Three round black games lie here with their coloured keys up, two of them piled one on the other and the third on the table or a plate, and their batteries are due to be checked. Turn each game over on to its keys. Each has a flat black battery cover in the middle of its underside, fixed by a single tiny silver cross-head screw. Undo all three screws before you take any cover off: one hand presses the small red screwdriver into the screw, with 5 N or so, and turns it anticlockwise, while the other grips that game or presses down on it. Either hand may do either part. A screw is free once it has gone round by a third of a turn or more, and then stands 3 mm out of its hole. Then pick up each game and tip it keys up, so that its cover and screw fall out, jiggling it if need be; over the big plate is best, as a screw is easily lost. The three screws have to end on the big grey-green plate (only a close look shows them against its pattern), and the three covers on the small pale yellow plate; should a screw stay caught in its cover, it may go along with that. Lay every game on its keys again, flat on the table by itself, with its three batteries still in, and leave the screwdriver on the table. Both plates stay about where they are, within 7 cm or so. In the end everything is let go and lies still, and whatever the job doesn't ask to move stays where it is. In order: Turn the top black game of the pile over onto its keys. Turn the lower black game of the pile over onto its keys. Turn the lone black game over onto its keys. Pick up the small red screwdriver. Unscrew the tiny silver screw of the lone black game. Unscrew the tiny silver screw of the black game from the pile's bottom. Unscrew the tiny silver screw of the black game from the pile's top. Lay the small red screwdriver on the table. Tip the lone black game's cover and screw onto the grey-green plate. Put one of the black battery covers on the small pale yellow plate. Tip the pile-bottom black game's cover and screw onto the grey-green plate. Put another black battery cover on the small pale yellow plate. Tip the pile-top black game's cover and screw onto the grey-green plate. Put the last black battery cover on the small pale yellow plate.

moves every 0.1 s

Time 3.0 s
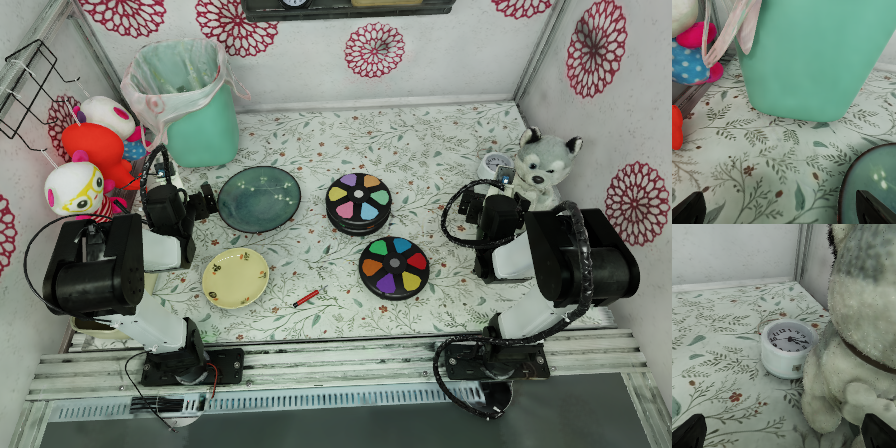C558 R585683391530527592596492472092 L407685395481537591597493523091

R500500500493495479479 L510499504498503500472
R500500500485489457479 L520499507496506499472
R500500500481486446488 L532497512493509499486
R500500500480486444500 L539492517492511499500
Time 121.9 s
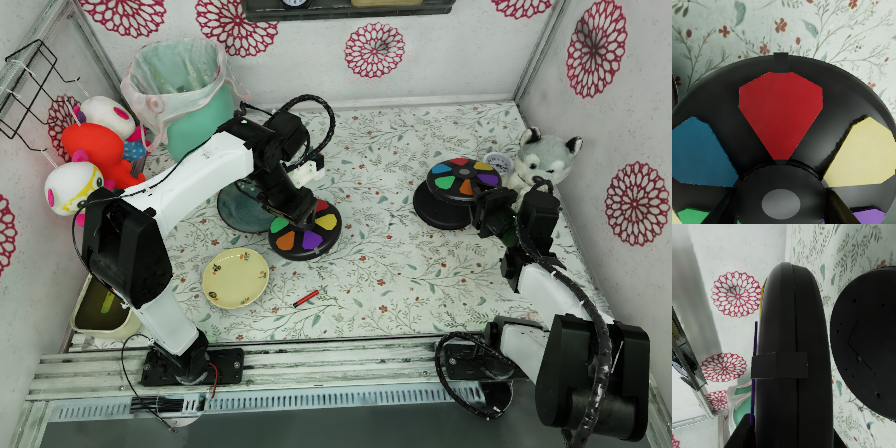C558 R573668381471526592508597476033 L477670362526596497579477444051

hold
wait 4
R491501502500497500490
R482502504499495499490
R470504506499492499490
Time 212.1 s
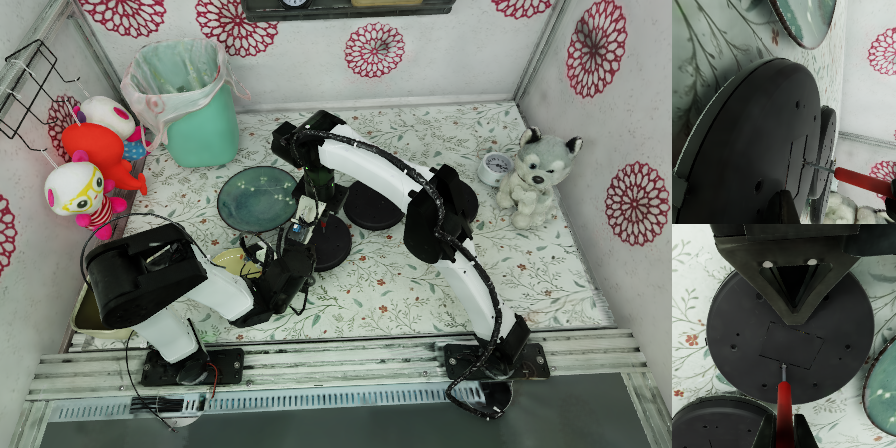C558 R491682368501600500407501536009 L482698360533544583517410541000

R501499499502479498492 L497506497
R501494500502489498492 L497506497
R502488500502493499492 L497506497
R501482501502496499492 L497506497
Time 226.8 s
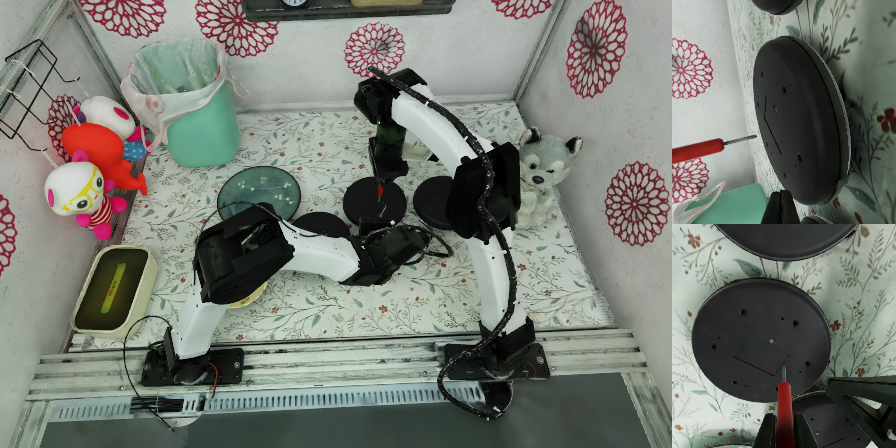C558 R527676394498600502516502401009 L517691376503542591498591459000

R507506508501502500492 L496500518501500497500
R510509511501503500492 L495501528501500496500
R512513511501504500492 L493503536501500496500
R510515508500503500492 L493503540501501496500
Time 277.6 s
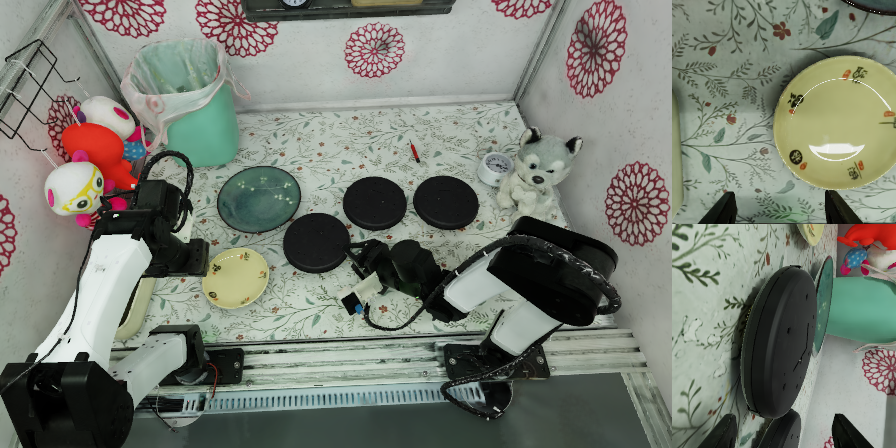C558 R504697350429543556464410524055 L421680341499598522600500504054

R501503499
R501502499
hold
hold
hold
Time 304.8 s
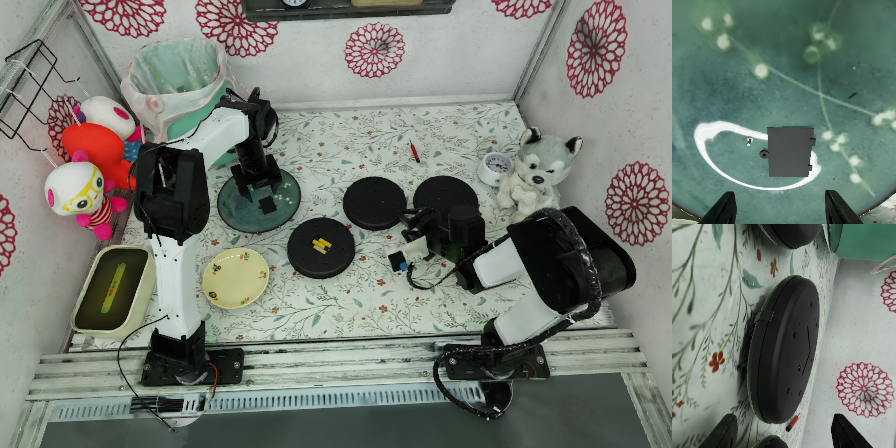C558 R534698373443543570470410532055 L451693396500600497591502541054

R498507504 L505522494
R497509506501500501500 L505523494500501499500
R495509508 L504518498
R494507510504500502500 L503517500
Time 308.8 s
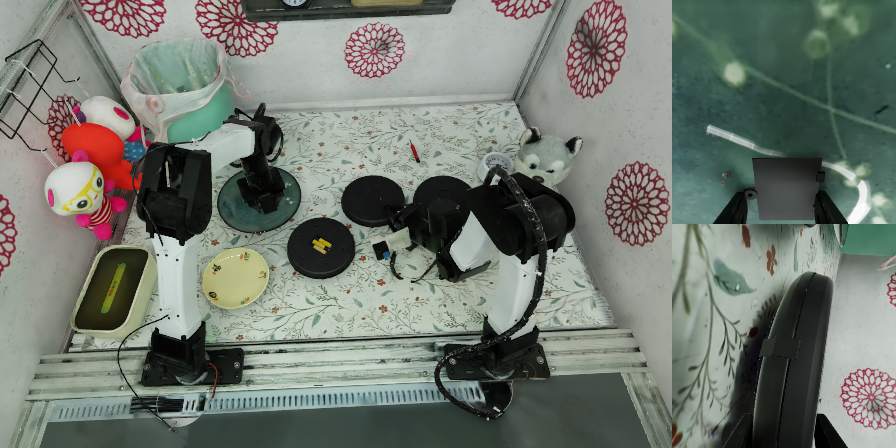C558 R527705384443541571472409530034 L452703395501600498592500540041

R498489502 L500503497
R498489502 L500503497
R498489501 L500503497
R499489501 L500503497
R499489501 L500503497
R499490501 L500503497
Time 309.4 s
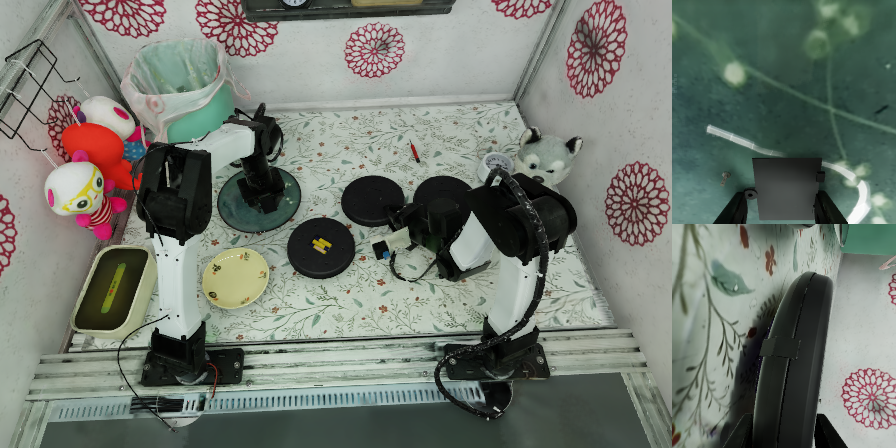C558 R527705384443542571472409531034 L452703395501600498592500540041

R499490502 L499503497
R498491502 L500503497
R498491502 L500503497
R498492502 L500503497
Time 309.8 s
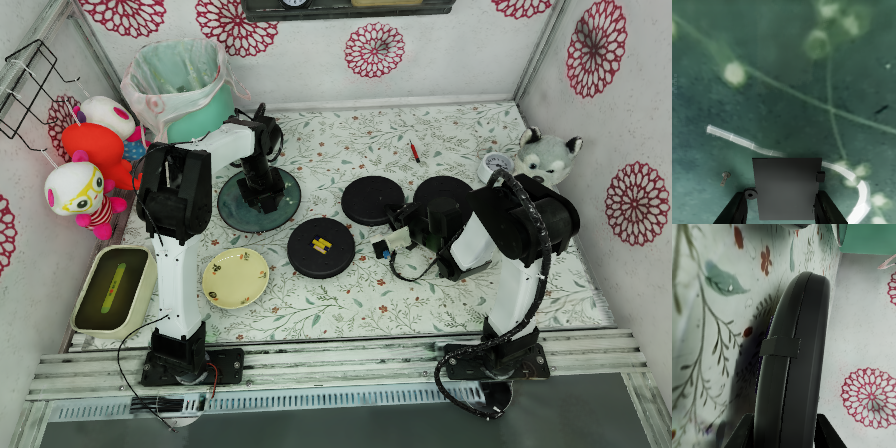C558 R527704384443541571473409531033 L452703395501600498592500540041

R499493502 L500503497
R499494502 L500503497
R499495501 L500503497
R499495501 L500503497
R499495501 L500503497
R499495501 L500503497
R499496501 L500503497
R499496501 L500503497
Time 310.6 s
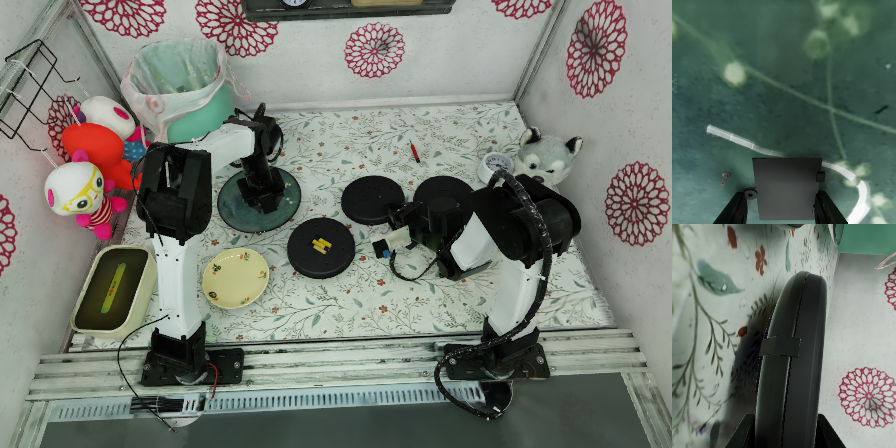C558 R527703384443540572473409530032 L452703395501600498592500540041

R499497501 L500503497
L500503497
L500503497
L500503497
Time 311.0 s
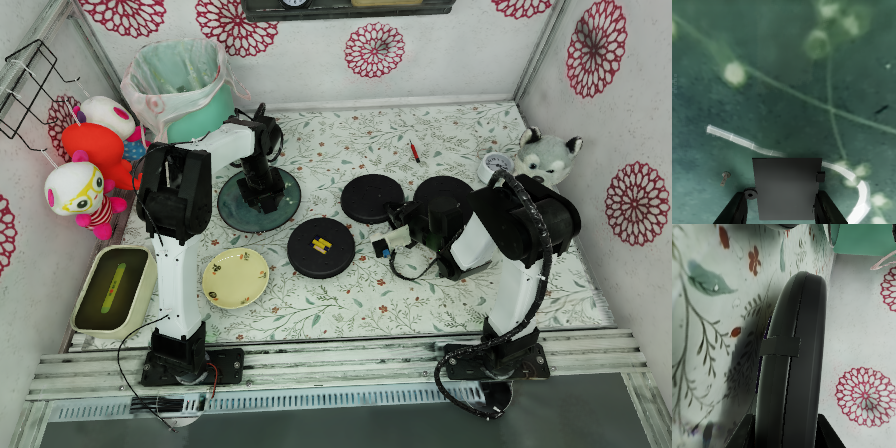C558 R527702384443539572473408529032 L452703395501600498592500540041

L500503497
L500503497
L500503497
L500500497
L500496497
L500492497
L500488497
L500484497
L500481497
L500472499
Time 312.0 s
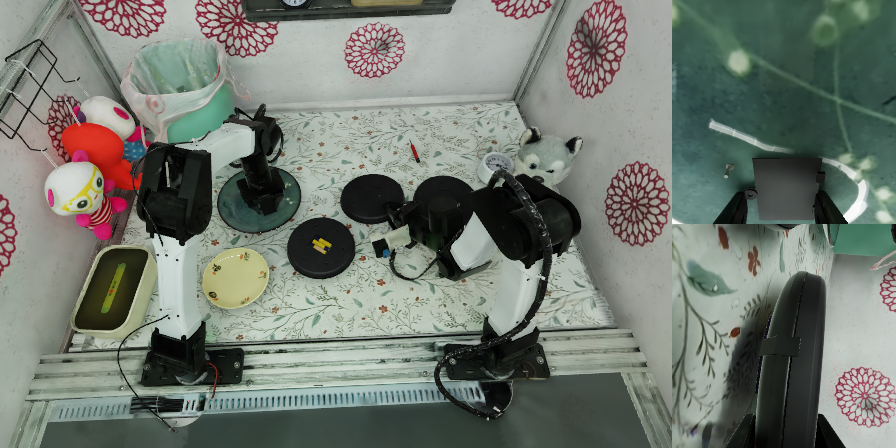C558 R527702384442539572474408529032 L452702394500600495592502540041

L500464502
L500458500
L499456495
L496458480
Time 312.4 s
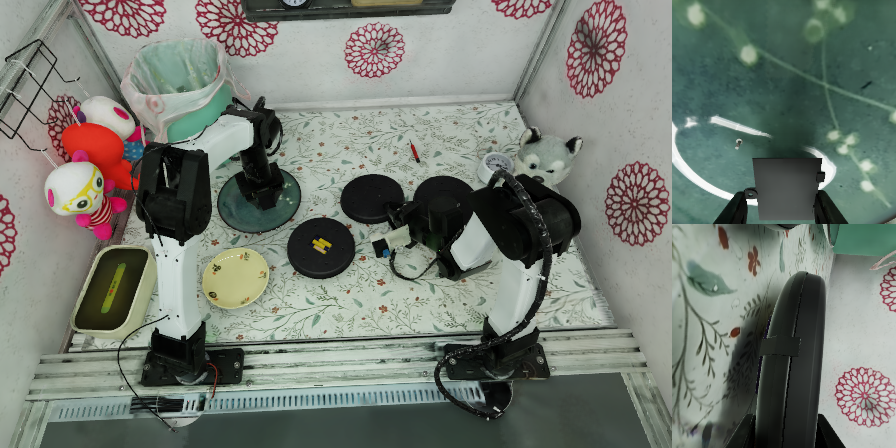C558 R527702384442539572474408529032 L452696393500600494592502540041

L495458468
L494463465
L494470462502499500490
L494478461
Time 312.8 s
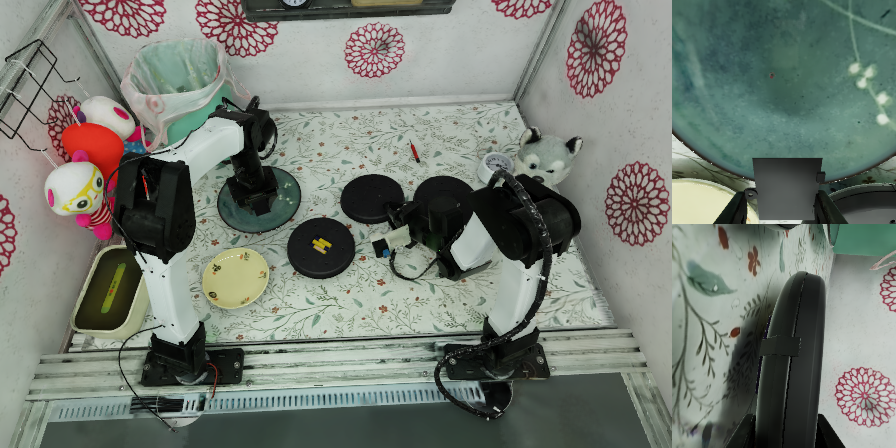C558 R527702384442539572474408529032 L451688382500600494592502540041

L493482457
L495483471503498500490
L496485474505498499490
L495491471505499499490
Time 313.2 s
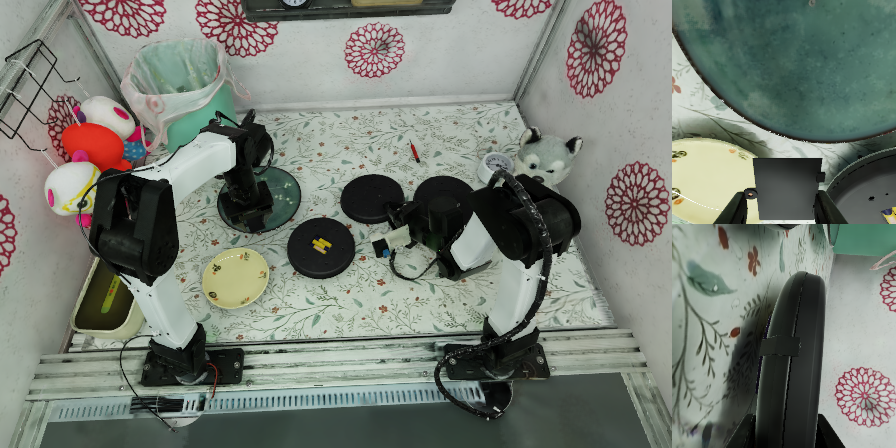C558 R527702384442539572474408529032 L449687369499600493592503540041

L493495462504499500490
L496491476505499499490
L497495480506499499490
L497503478505500499490
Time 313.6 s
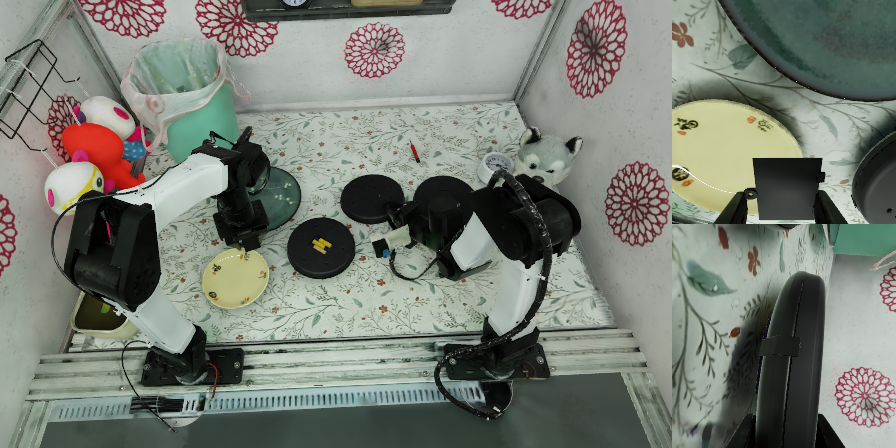C558 R527702384442539572474408529032 L447689358499600493592504540041

L496508472504500500490
L497509478505500499490
L498509487506500499490
L499506495506500499490
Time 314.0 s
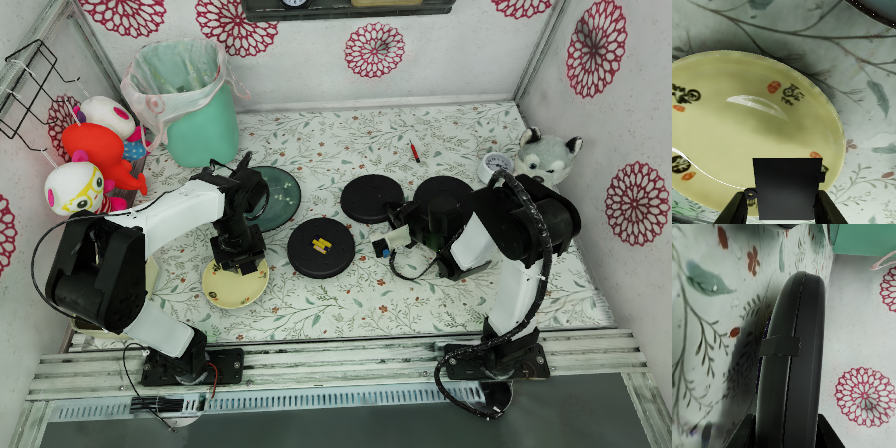C558 R527702384442539572474408529032 L445694348498600492592505538041

L501506502506499499490
L502505507506499499490
L501506508506499499490
L500503508505499499490
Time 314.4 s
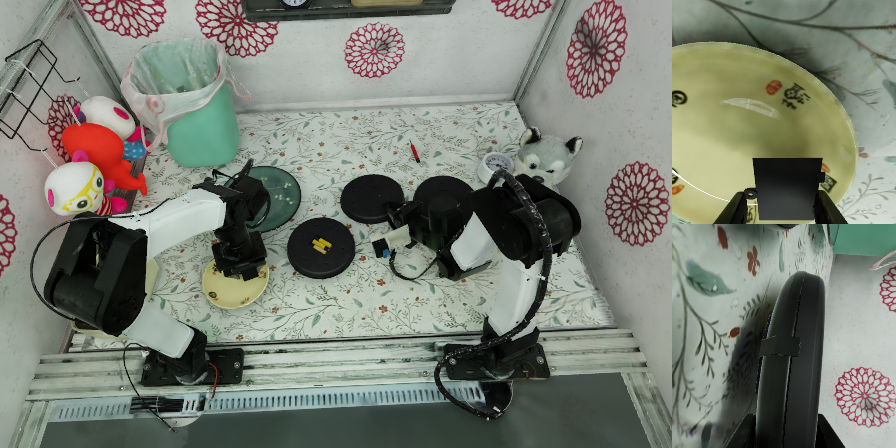C558 R527702384442539572474408529032 L446698347499600493592504538041

L500503507504500499490
L500503507504500500490
L500505506
L499505505
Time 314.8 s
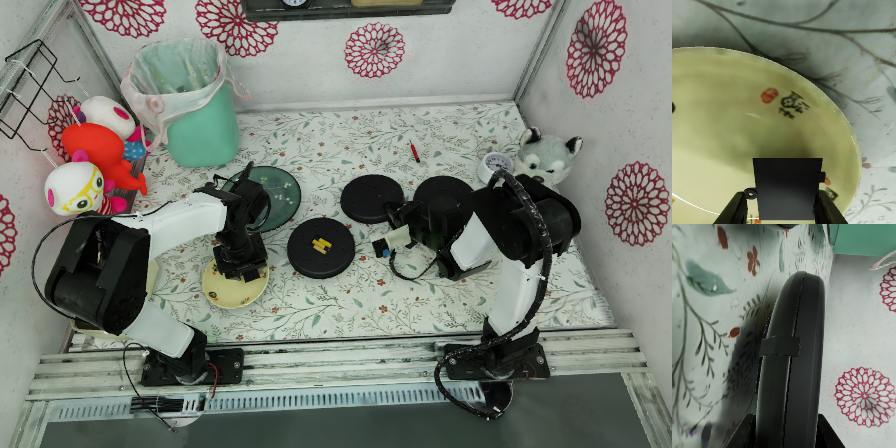C558 R527702384442539572474408529032 L446701347500600495592502539041

L499505506
L499502506
L499500506
L499498505
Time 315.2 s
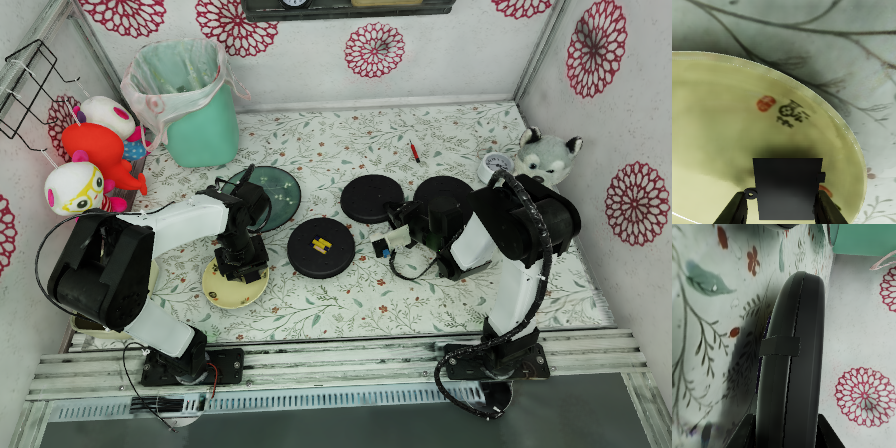C558 R527702384442539572474408529032 L446702347500600495592502539041

L499497505
L499496504
L498496504
L498496504
L499497503
L499497503
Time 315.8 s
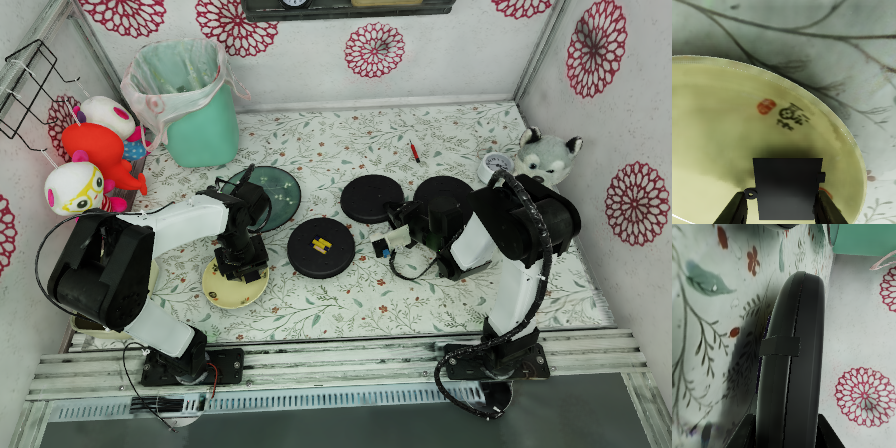C558 R527702384442539572474408529032 L446703348499600496592502539041

L499497503
L500497503
L501497502
L501497502
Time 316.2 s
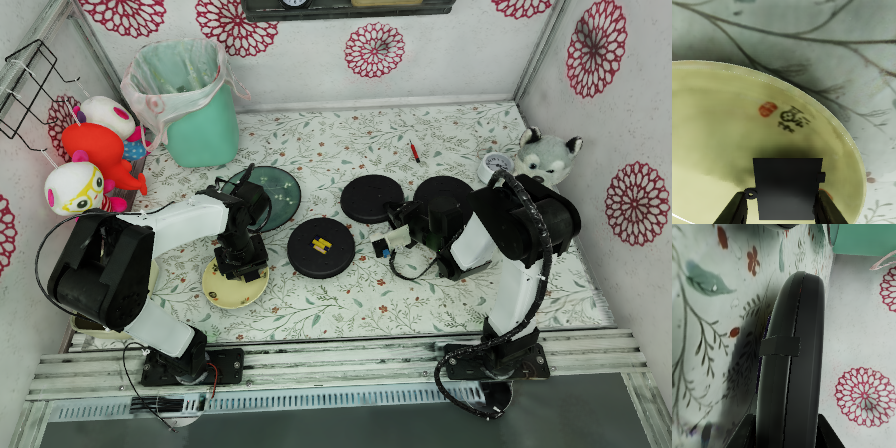C558 R527702384442539572474408529032 L446702348499600496592503539041

L501497501
L500498501
hold
hold
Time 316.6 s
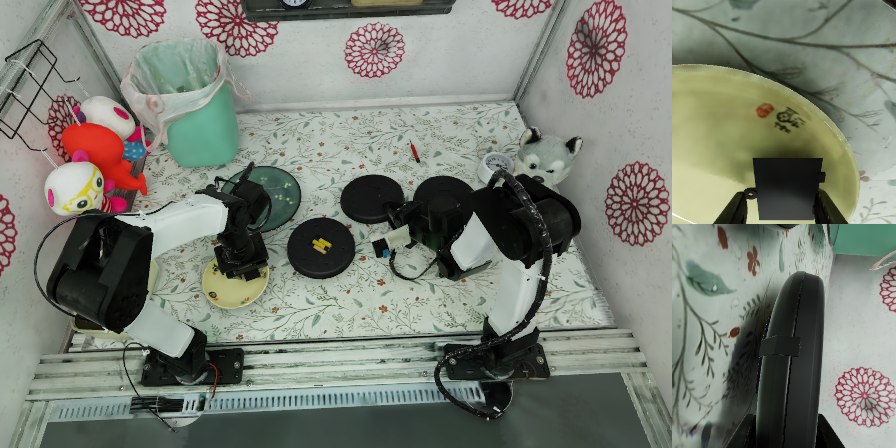C558 R527702384442539572474408529032 L446702349499600497592502539041

hold
hold
R500496500 L500500499499500500514
R500491500 L500500500500500500512
R500487500 L500490500500500500508
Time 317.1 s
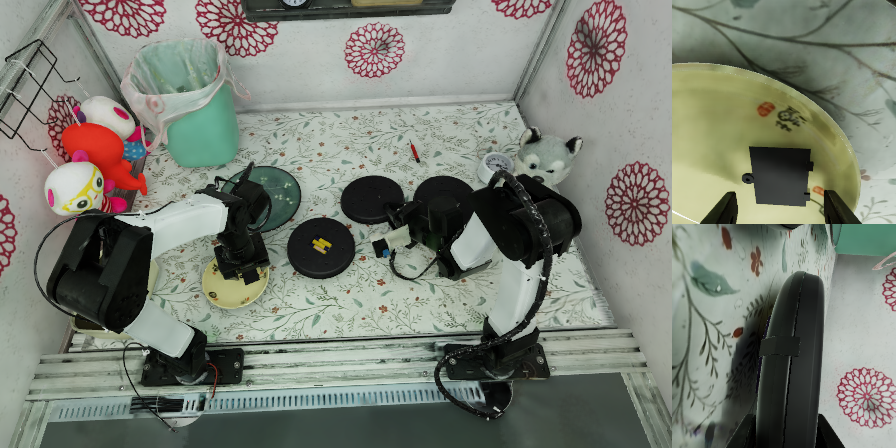C558 R527702384443540571473408530032 L446701348499600497592502539052

R500481500 L500481499
R500477500 L495472498501503499500
R500477500 L488469494502506498500
R500473499 L476474488504512499500
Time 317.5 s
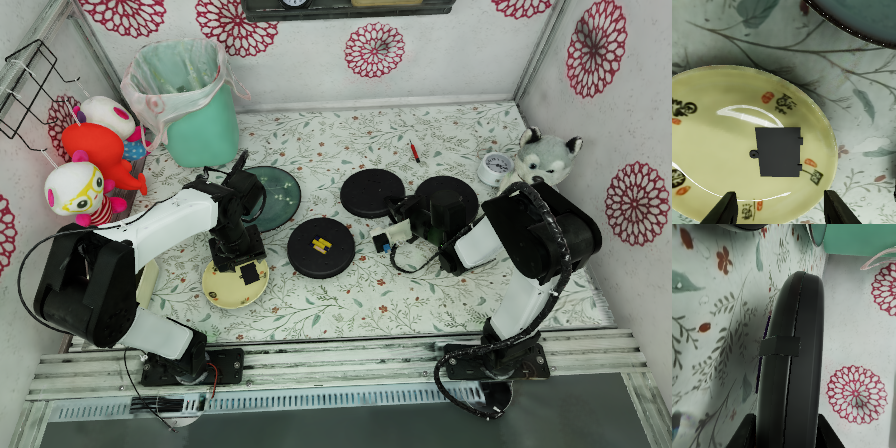C558 R527696384442538572474408528032 L444692349501600502593498536052

R500469499 L467479484506517499500
R489469499499498499490 L462483482507520501500
R478473498499496499490 L460488480507522503500
R479486497498496499490 L472495484504519504500
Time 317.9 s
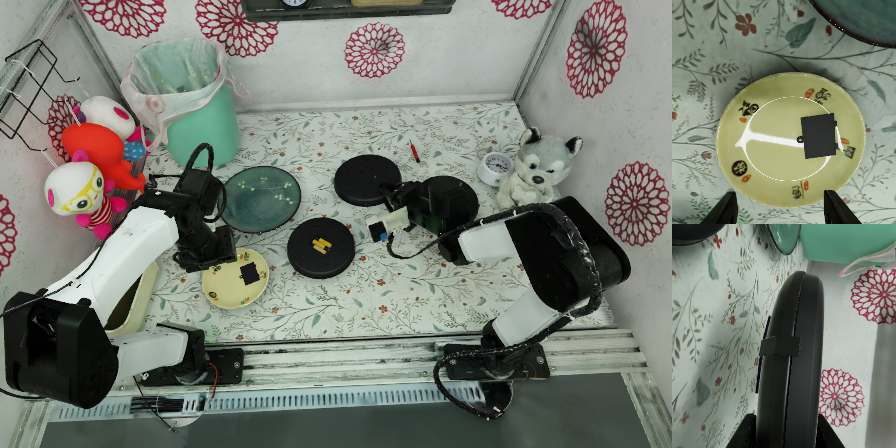C558 R522685385440536571473407525031 L432684346503599514597494524052

R475493496497496499490 L478498487503517504500
R471494498498497499490 L481499489502515505500
R461488500501496501490 L478498490503513505500
R469489502 L485499493502511504500
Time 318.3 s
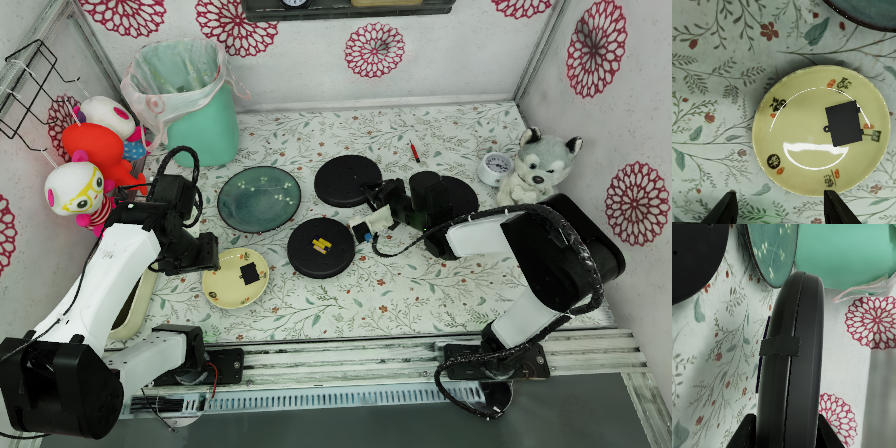C558 R511682384434537566471407522031 L426681343501598520599497513052

R472494503500499501490 L488501494501510503500
R470494503500500502490 L490503495500508503500
R461492504501499502490 L489502495501507503500
R469493503 L493503496501506502500
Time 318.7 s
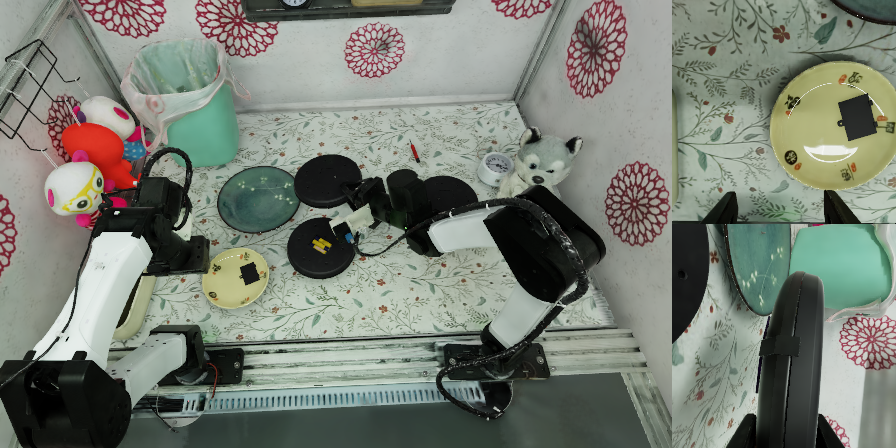C558 R500682383431536563470407520031 L422679342499597523600499507052

R470493504501500503490 L497505497500505501500
R468494505502501503490 L499507499499503500500
R460494505502500503490 L500508500
R468493503502500504490 L500507500
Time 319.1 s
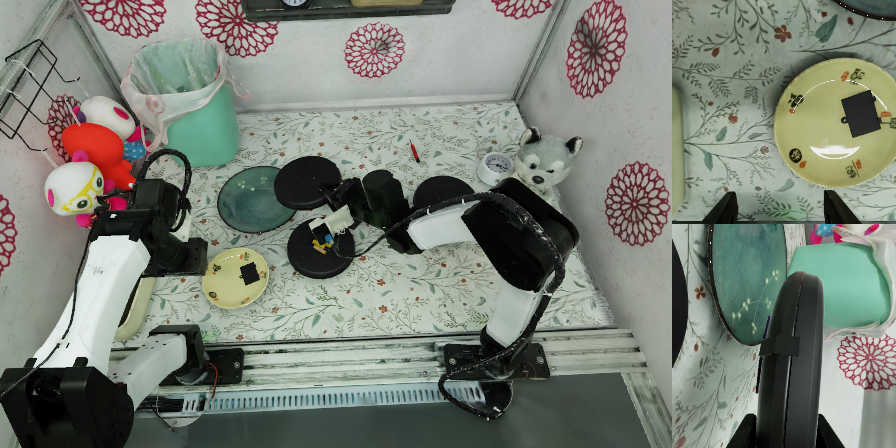C558 R490682384430536561469407519031 L421679341499597523600500504052

R468490504503501505490 L500507500
R467489506503502505490 L501505502
R459489507504502506490 L501503503
R467488505504502506490 L502501504
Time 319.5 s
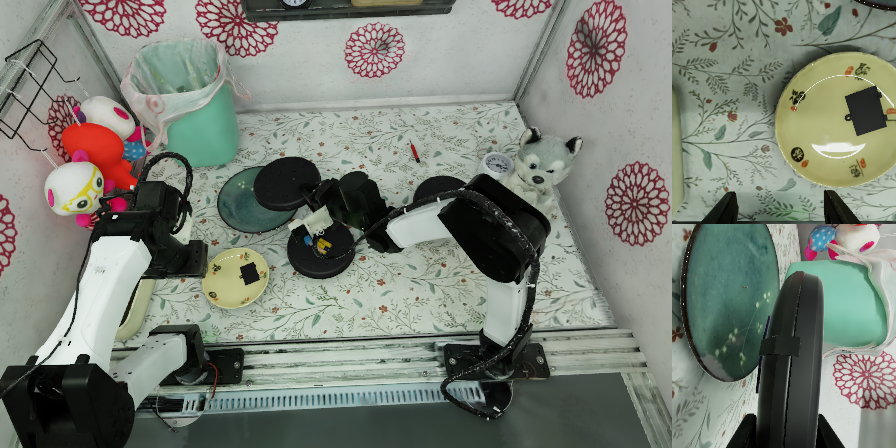C558 R478683384428534560470406517031 L421680340499598522600501504052

R468489504503502506490 L502500503
R466489506503503506490 L501500502
R459488507503503507490
R467489504503502506490
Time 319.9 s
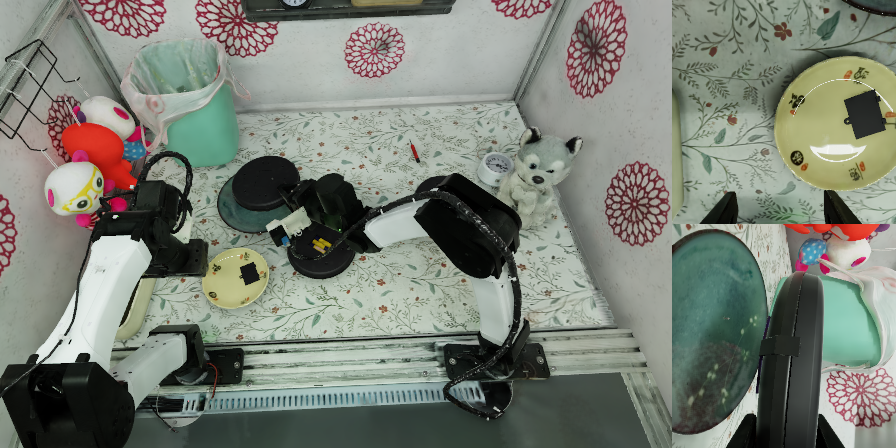C558 R465683384425531559472405515031 L421681341499597523600500504052

R471490503502503506490
R475491505502504505490
R474490507502504506490
R477492505501503505490
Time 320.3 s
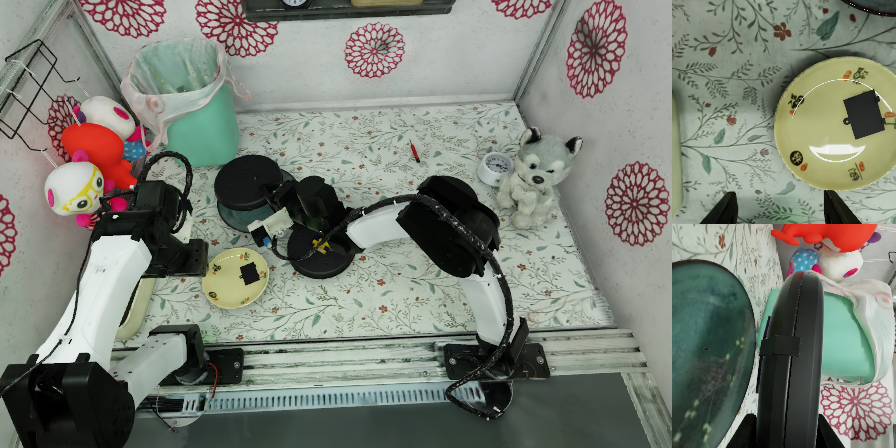C558 R455682384425528560475404513031 L421681341499597523600500504052

R482494504501503504490
R489494504500503503490
R491495504500503503490
R492495503500503503490
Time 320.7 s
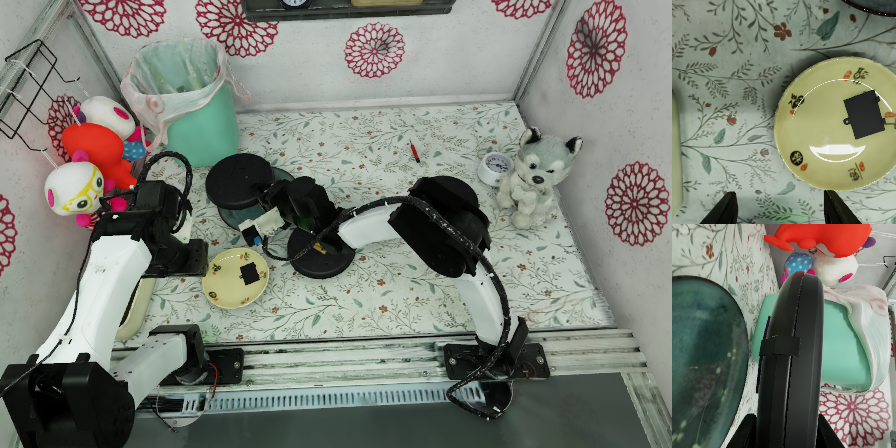C558 R451682385424526560477403512031 L421681341499597523600500504052

R490496503500503503490
R490497502500503502490
R490496502500503502490
R490496502500503502490
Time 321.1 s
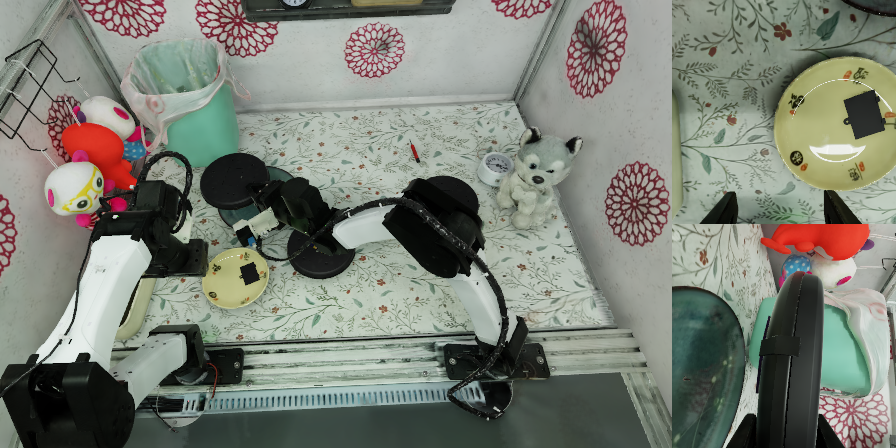C558 R448681385424525560478403511031 L421681341499597522600500504052

R493497503500503502490
R496498503481507516490
R499499502462511530490
R500497503447514542490
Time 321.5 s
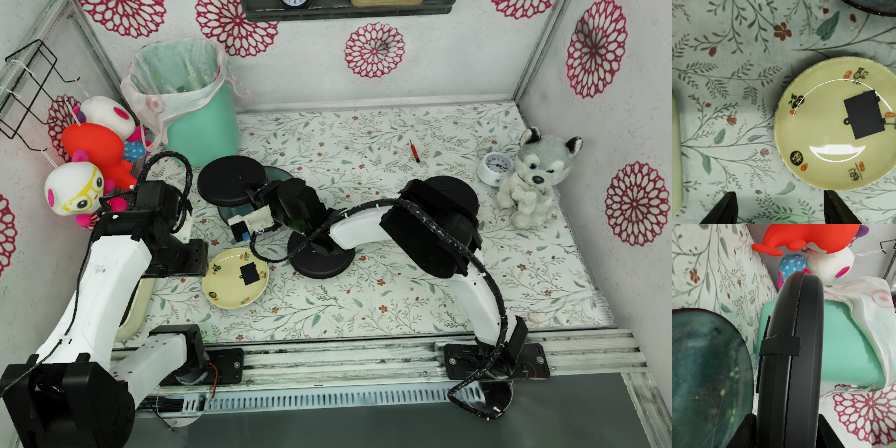C558 R446681384424525560493405530031 L421681341499597522600500504052

R499496503440516549490
R499496503436517552490
R499496503434518553490
R499496503434518554490
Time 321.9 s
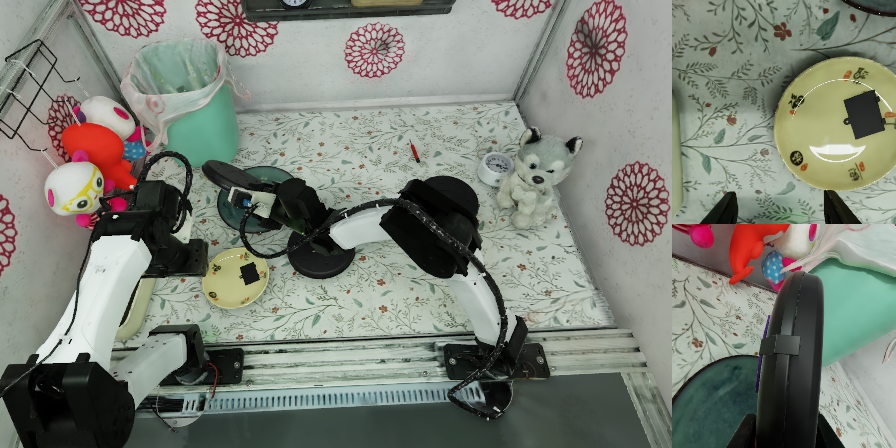C558 R445678384422525558538446575031 L421681341499597522600500504052

R499496503433518554490
R499496503433518555490
R499495503433518555490
R499495503452513540490
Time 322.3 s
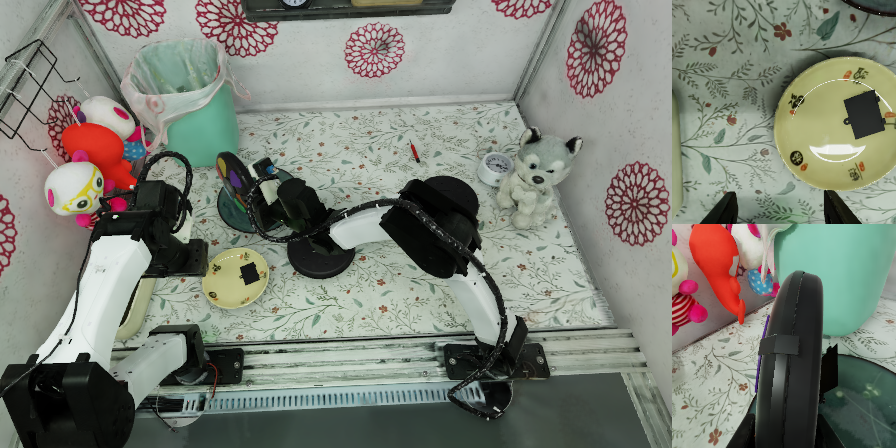C558 R446676386421523557561521576031 L421681341499597522600500504052

R499495503470509526490
R499495502485506514490
R499495502493504508490
R499495503497503505490
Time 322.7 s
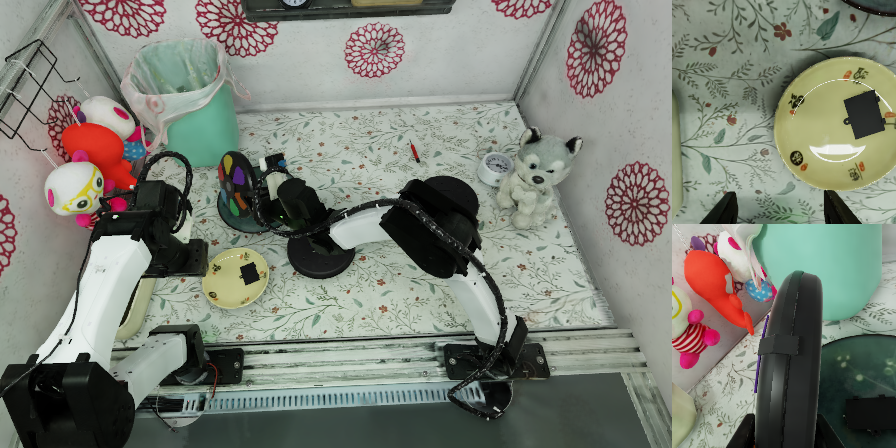C558 R446675386421522557561543567031 L421681341499597522600500504052

R499495503499502503490
R499495502500502502490
R500496502
hold
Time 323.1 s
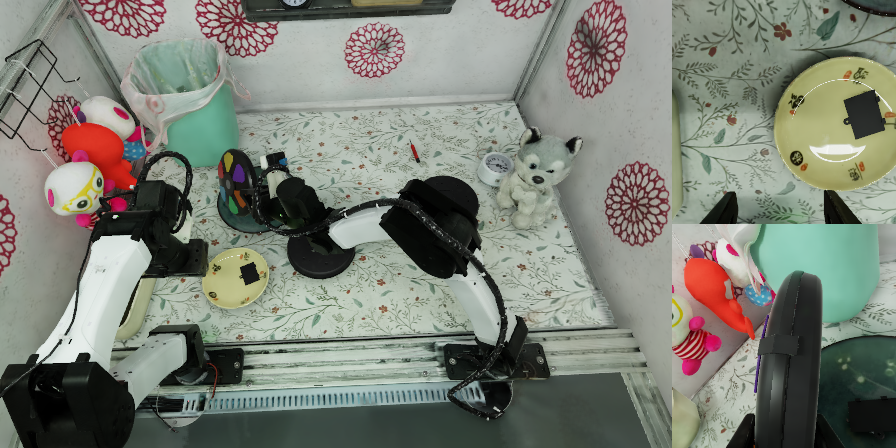C558 R446674387422521559561546565031 L421681341499597522600500504052

hold
hold
hold
hold
R499499499519495486490
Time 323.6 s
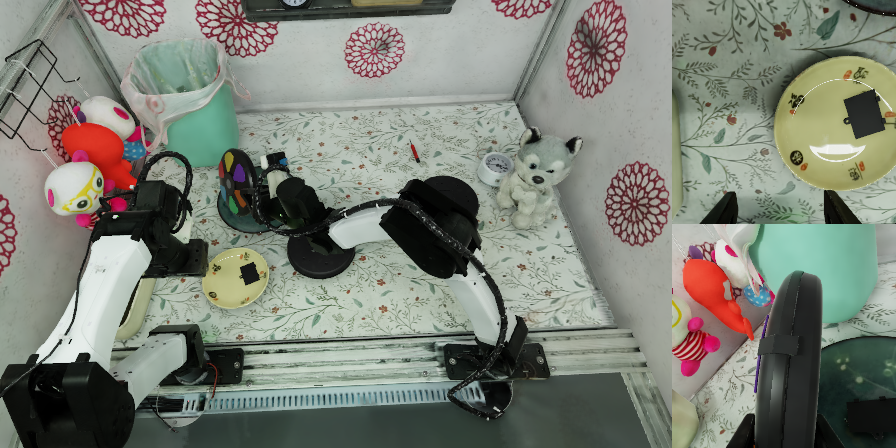C558 R446674387422521559561544565031 L421681341499597522600500504052

R499499499538491471490
R499499499553488459490
R500499499560486452490
R500500500564485449490
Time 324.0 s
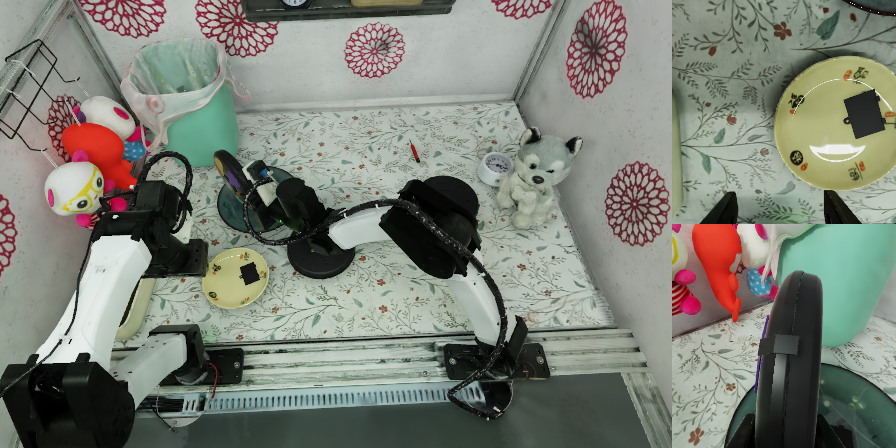C558 R445675385423522559558489581031 L421681341499597522600500504052

R500500500566485448490
R500500500566484447490
R500500500567484447490
R511500500549488459490
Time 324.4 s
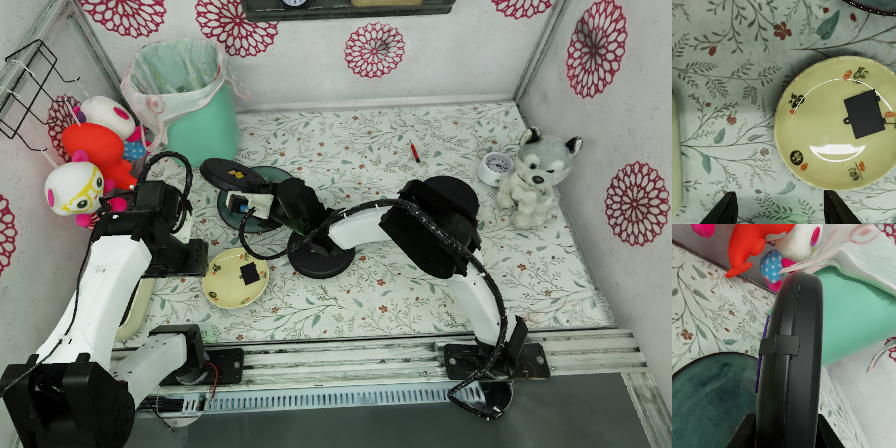C558 R445679384424524560523423559031 L421681341499597522600500504052

R522500500532492472490
R537501499518495482490
R547495497511496488490
R550482501510498493490
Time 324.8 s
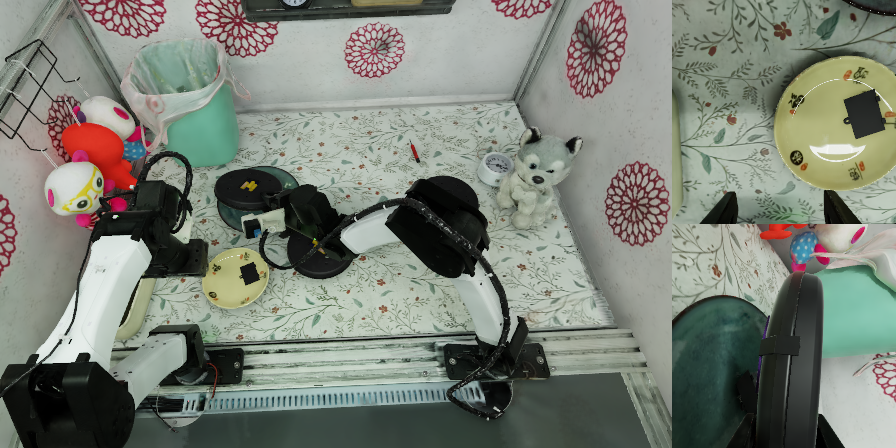C558 R456687383427532560498411545031 L421681341499597522600500504052

R548472502510498497490
R546472500509497498490
R547479497507497497490
R534485496505497497490
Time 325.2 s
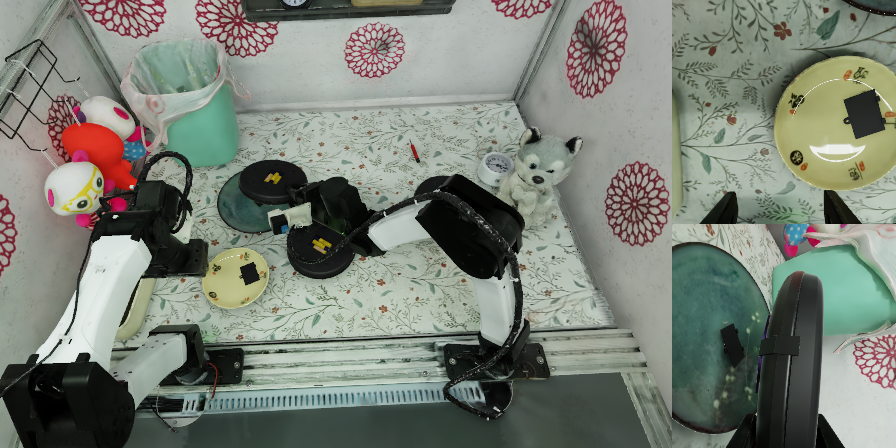C558 R469683384428531562495408540031 L421681341499597522600500504052

R535489496504497496490
R537490495504497496490
R547493494504498495490
R537491496504499496490
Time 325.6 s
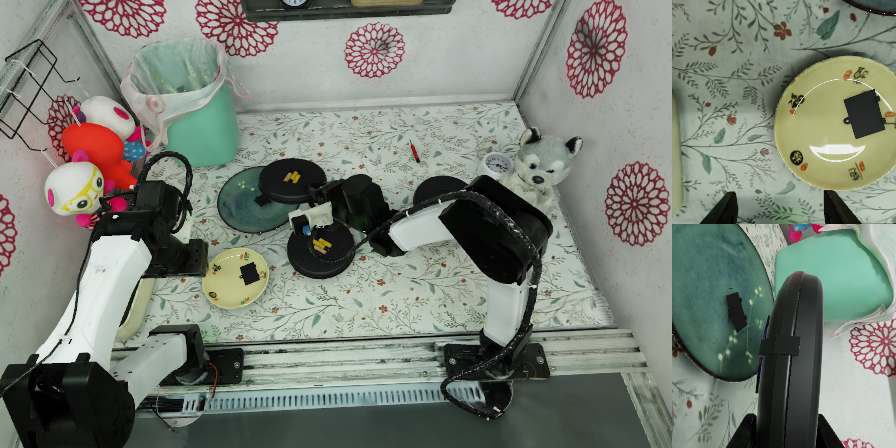C558 R482682384430533564490407537031 L421681341499597522600500504052

R536491495504499496490
R537493494503498496490
R546496492502498495490
R537497495502499496490
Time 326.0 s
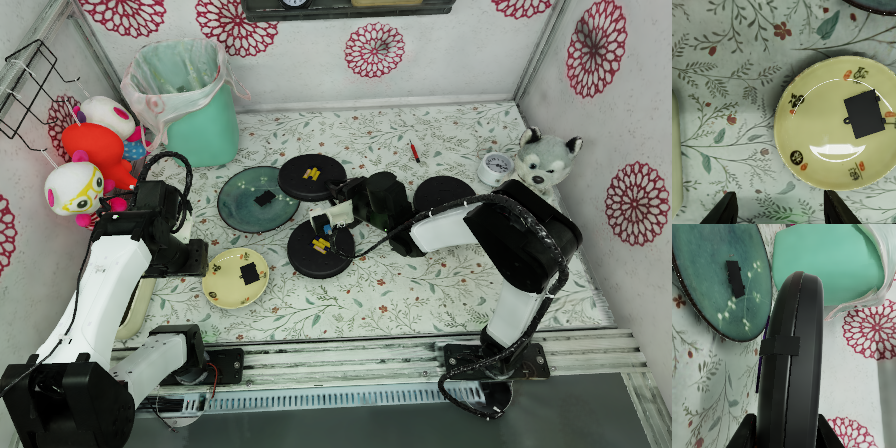C558 R493680385433532567488406533031 L421681341499597522600500504052

R536500493501499495490
R537505491501499494490
R545508489500499492490
R537507492500500494490
